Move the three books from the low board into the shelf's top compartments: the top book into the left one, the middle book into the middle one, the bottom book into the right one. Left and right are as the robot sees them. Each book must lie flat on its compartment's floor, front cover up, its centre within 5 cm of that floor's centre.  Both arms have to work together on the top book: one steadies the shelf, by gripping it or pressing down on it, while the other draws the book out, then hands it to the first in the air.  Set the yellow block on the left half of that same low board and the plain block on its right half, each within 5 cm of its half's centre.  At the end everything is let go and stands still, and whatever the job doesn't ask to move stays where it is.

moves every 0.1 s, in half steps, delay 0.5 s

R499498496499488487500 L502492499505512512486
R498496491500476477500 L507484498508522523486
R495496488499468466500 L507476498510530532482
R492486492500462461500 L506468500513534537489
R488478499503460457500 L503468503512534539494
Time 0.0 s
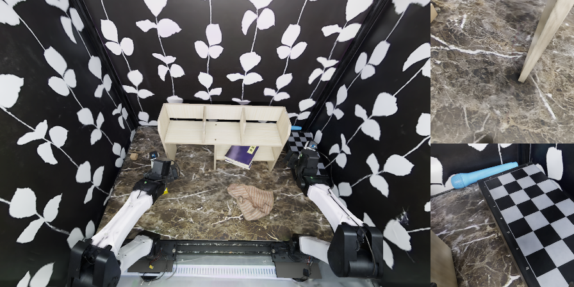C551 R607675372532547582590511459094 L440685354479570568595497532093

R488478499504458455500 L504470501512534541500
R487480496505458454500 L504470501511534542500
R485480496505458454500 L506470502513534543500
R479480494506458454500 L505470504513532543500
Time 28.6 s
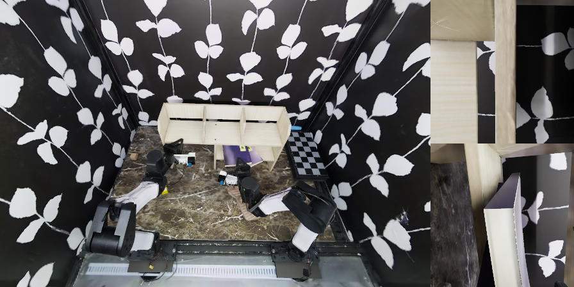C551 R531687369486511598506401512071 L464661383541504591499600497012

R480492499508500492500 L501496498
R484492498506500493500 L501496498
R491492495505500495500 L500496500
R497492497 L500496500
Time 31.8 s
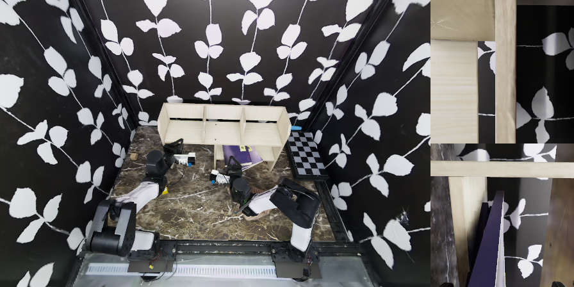C551 R522683369490502599500400502071 L464661383541503591499600497012

R498512501496506499463
R499512502496504499476
R504512501498502499464
R502508501498502499476
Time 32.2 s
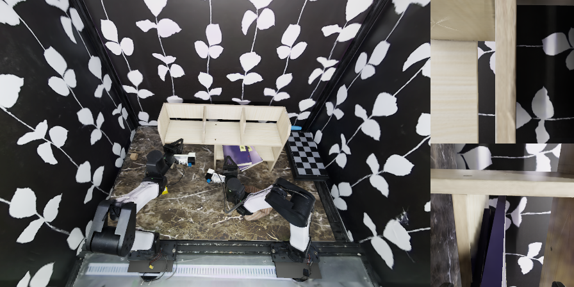C551 R520684370496504600498400504060 L464661383541503591499600497012

R502506501498502499485
R502506501498502499485
R502506501498502499485
R502506501
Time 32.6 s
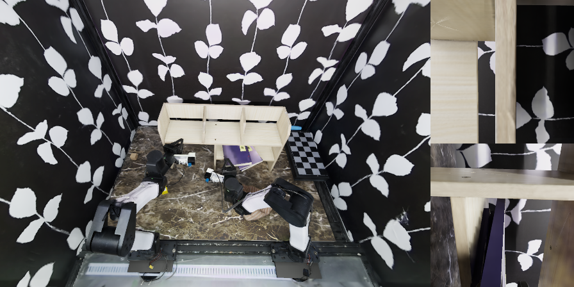C551 R519684370498503600498400503016 L464661383541503591499600497012

R502508501
R502508501
R502508501
R504506501
R504506501
R502506501
R504506501
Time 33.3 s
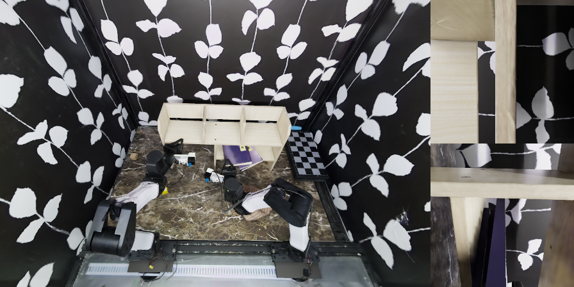C551 R519684370498503600499400503016 L464661383541503591499600497012

R504506501
R502506501
R504506501
R504506501
R502506501
R504508501
R504506501
R502506501
R502508501
R504506501
R504506501
R504506501
R504506501
R504506501
R506492493499500498490 L499530496489500501490
R510478486501500496490 L500560494479500502490
R514466479502498494490 L499590489468500504490
R515462477 L499598489466500503490
R515450467506490500490 L499604487463500504490
R513438460509482505490 L499610487460500503490
R529432448512472510490 L499594489464502503490
R541428443514466516490 L498580491470502502490
R533432455514470518490 L498578491470502502490
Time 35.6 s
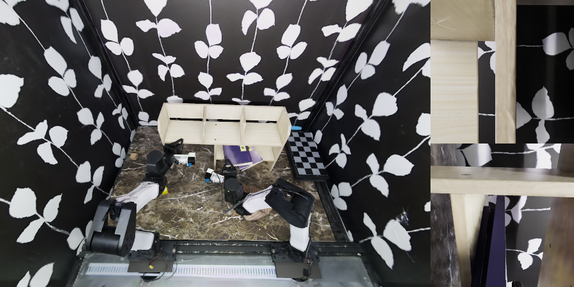C551 R520683368498505600497400504016 L464661383541502591499600498012

R526444449510464517490 L500566494475502501490
R526456443506456514490 L500554494479502500490
R520464450505462512490 L500552494479502500490
R515462446505458512490 L500544494483502502490
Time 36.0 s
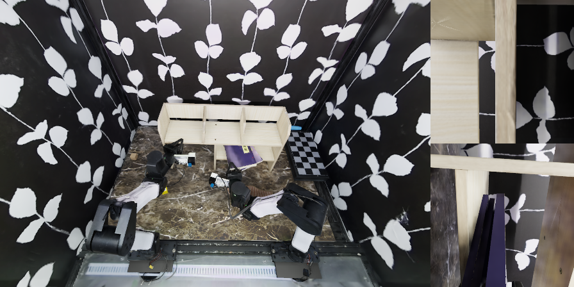C551 R526681361489506599494400505016 L464661383541502591499600498011

R508456440505452514490 L499536496485502502490
R511456424505444514490 L499528496487502501490
R508452419503440513490 L499522496489502501490
R497458420501438511490 L501514498492502500490
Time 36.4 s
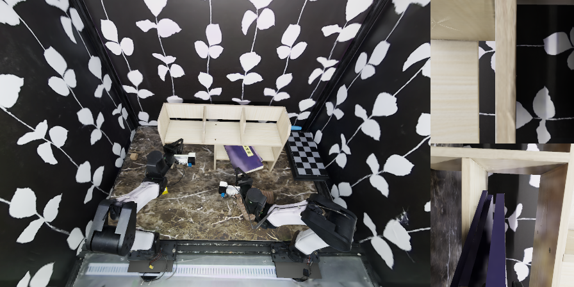C551 R533680352474508596495400506016 L464661383541502591499600498011

R489468418499434504490 L501508498494502500490
R483460425502432501490 L501502498496500499490
R480450428504430499490 L500496500498500499490
R475456439502430499490 L500492500
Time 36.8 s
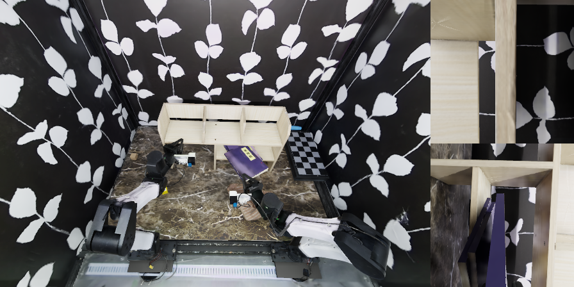C551 R537677343455508589497400507016 L464661383541502591499600498011

R471454446504428501490 L500490500500500500490
R469430454516426509490 L500488500
R471408461527424514490 L500486500502500499490
R470396467533424517490 L500488500502500499522
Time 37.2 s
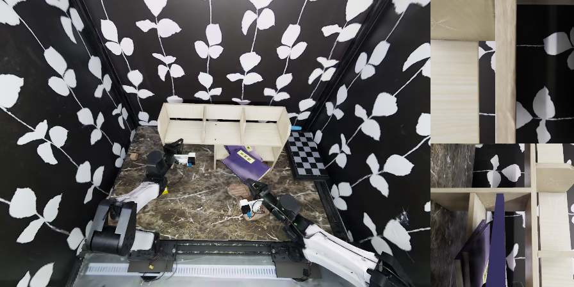C551 R540674335435510575496401510016 L464661383541502591499600498011

R471386469538426519490 L500488500502500499522
R474388466540432519490 L500500494498502499540
R480394466540440519490 L504520487493504502533
R486412467537452515490 L510530457488508505523
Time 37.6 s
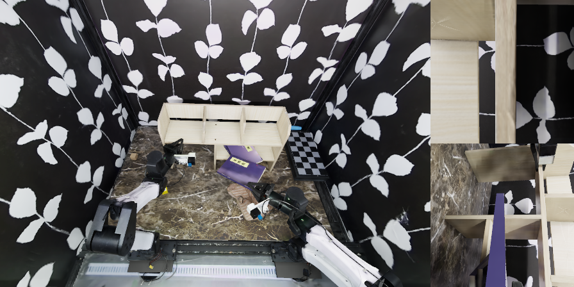C551 R539675333418517555493402520016 L464661383541502591499600498011

R492428471534462512490 L513538429486510505507
R495438474531470509490 L515542415484512506500
R498446479527478507490 L519536422486522506505
R498452483525484507490 L523536434484534506500
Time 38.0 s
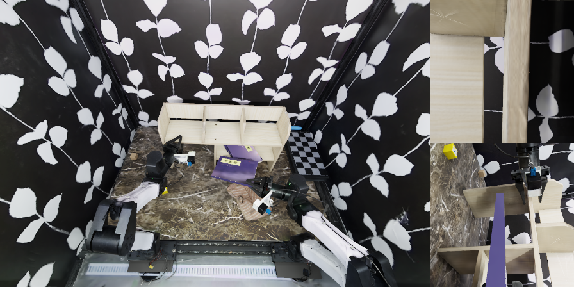C551 R536667333406510532496402517016 L463659383539500592502600500058

R500456485523488506490 L534534443486548506500
R501460488522490504490 L544532446486556506500
R501462488522492504490 L558530448486564505500
R503462490522494504490 L564528447488570505500
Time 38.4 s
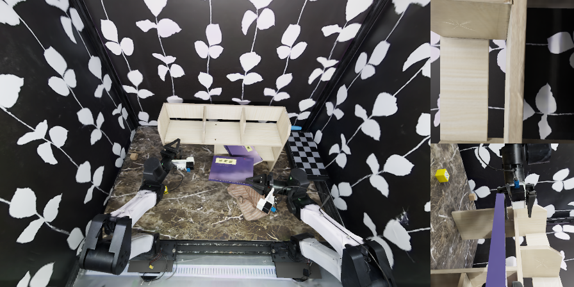C551 R535664331402505520497401513016 L463658373540498592502600501066

R503464490520494503490 L566520441491570504500
R503464490520494503490 L567514438495570505500
R503464490520494503490 L572504427497572503500
R503464490520494503490 L573502425499570504500
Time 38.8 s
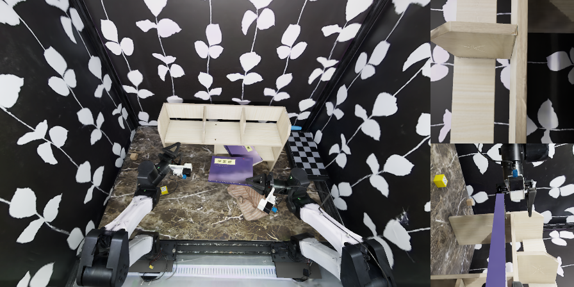C551 R535663331402504518498401511016 L466657367556498583502600501068

R503464490520494503490 L556506439497554503500
R503466490520494503490 L551510442497550503500
R500474492518496503490 L547512444495548505500
R500484494512498501490 L544512446493546504500
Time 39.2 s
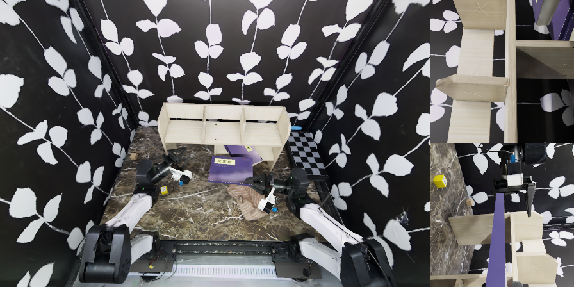C551 R535663331402504518498401511016 L474658360577499563501600500068

R501492498506498502490 L535512456493538504500
R501494498 L530518459491534504500
R500496500 L525520463491530504500
L524520467491528504500
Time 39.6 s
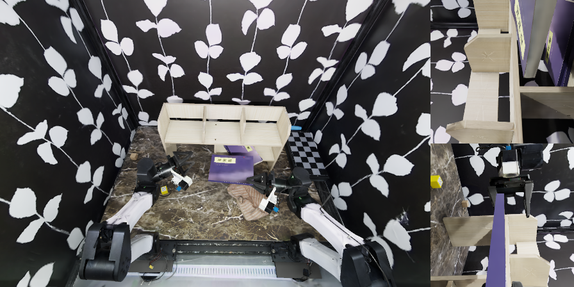C551 R535659330401502516499400506016 L481656353589498545501600502068

L521516469491528504500
L521516469491526504500
L519516468491526504500
L519518470491524504500
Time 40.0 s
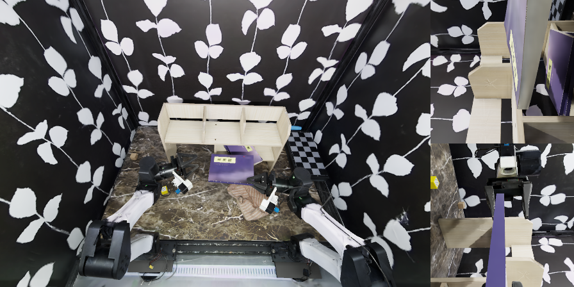C551 R535659329401501515499400504016 L485656349594498533501600502068

L513518477491520504500
L509518482491516504500
L506516485491514504500
L506516487491512504500
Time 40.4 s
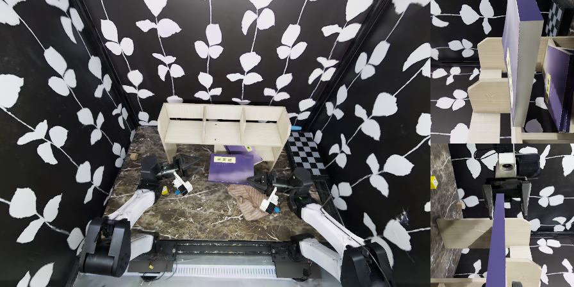C551 R535658329401501514500400502016 L487655346597498526501600502068

L506518487491512504500
L506520487489510503500
L506520487489510503500
L506520487489510503500
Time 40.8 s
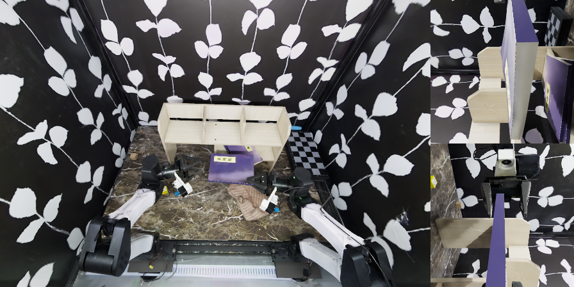C551 R535658329401501514500400502016 L488655345598498522501600502068

L506520487489510503500
L506520487489510503500
L505520489491510504500
L502516492491506504500
L501510496495504503500
L501504498
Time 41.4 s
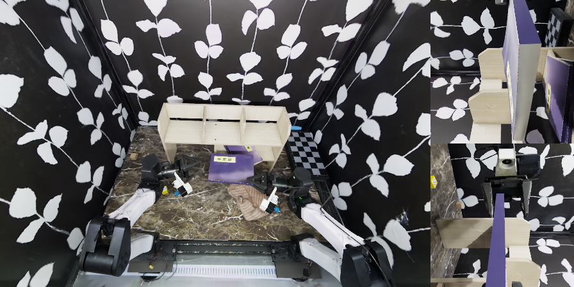C551 R535658329401501514500400502016 L488655344598498521501600502068

hold
hold
hold
hold
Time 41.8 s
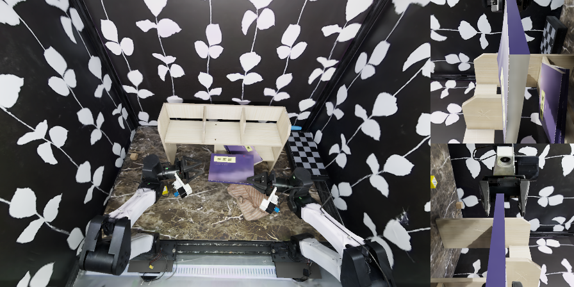C551 R535658329401501514500400502016 L489657343598500518500600498068

hold
hold
hold
hold
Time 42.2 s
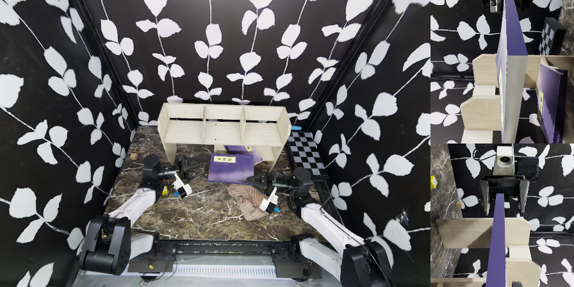C551 R535658329401501514500400502016 L489657343598500517500600498068

hold
L528500497500512500500
L555498497500524500500
L572500503500520500500
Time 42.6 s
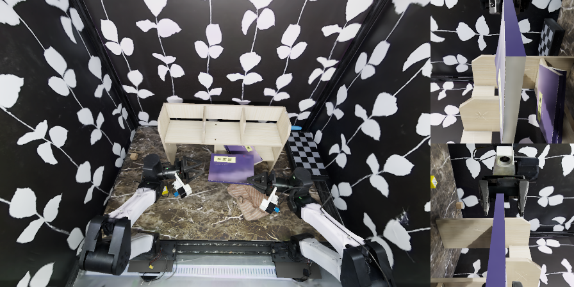C551 R535658329401501514500400502016 L489658343599501517500600498068

L572500510502510499500
L558498510504500499493
L546496513504494499493
L525494513504492499475
L511496513502492499479
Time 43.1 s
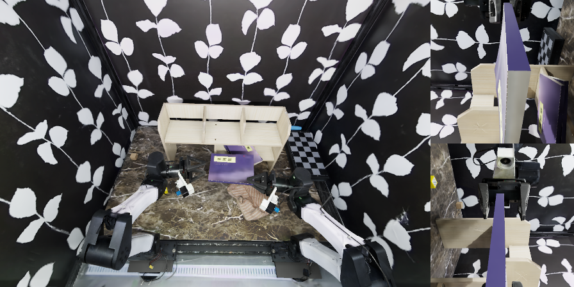C551 R535658329401501514500400502016 L496658343600501507499600496068

L503498513502492499469
L501498511502494499480
R501506498 L500496508502496499473
R501510496 L500494506501496498483
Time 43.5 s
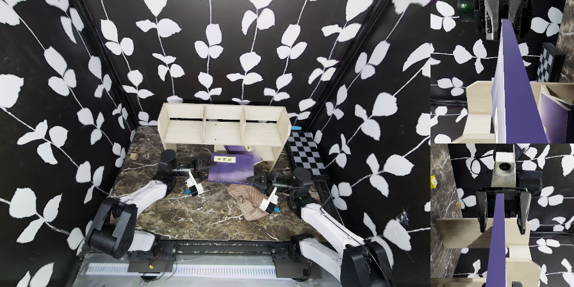C551 R535658329401501514500400502016 L505658342600501503499600497053

R501522496494500498514 L499488504501498496484
R500528494494500498510 L499484504499498496484
R501530496494500498537 L499476502501498496484
R501532496492500498527 L498468501506496493490
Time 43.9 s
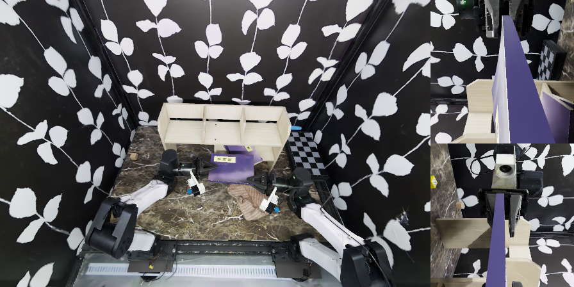C551 R535658330401500515500400502016 L505658342600502504498600497017

R512530495490508497540 L483470502502488494490
R523528492488516497525 L470470504497482495490
R544528489488530497526 L451450503500468494490
R560530487487538496513 L440432506504458493490
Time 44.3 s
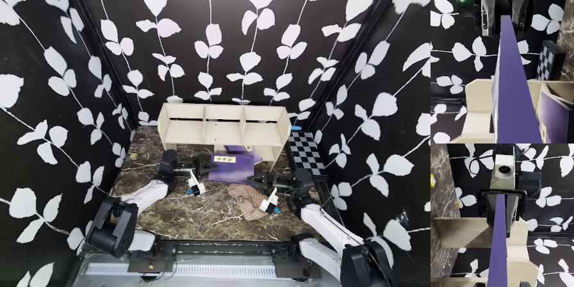C551 R535659329401500515500400500038 L505658342600502504498600495016

R547536494482530497507 L453440506506464493490
R538546506476526497500 L458432511508466494490
R531554517471524498500 L458434515506464493490
R534556518471526498500 L455424521507460491490
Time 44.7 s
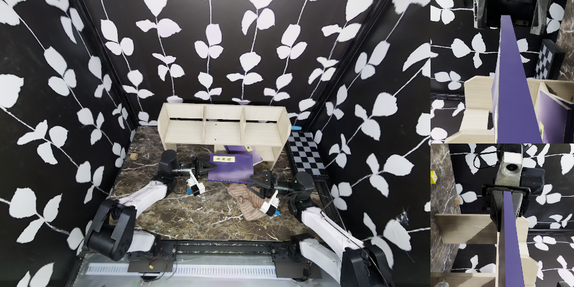C551 R538659328402499521501400497083 L502656342600502509499600492016

R539556523473532499500 L447402521511454491490
R540558530473534499500 L441390519513448489490
R529554524473526499500 L452412518511458491490
R528562533468526502500 L449422519510454492490
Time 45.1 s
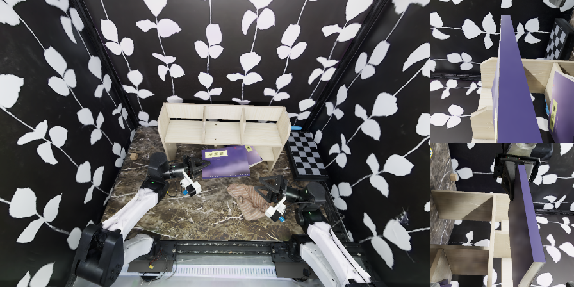C551 R546660327406499535500400497090 L496649342597501524501600493016

R531564538466530503500 L444426524508450492490
R539566546468536504500 L441422527510444492490
R542562549470538504500 L440410523517442492490
R541558547472538505500 L437412526519440493490
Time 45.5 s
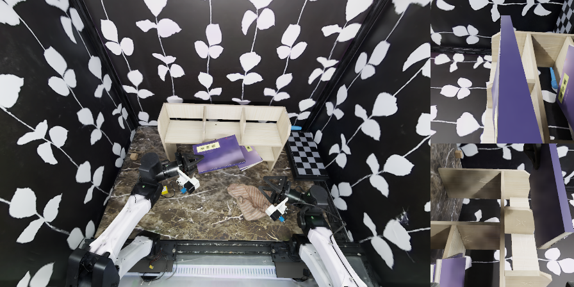C551 R551664330413501549500400501090 L490638343590498543503600497016

R538556542473538507500 L434418529519438493490
R535554539473538507500 L431422533519436493490
R534554536475538508500 L426420534519434493490
R535552539475540510500 L428424536520432495490
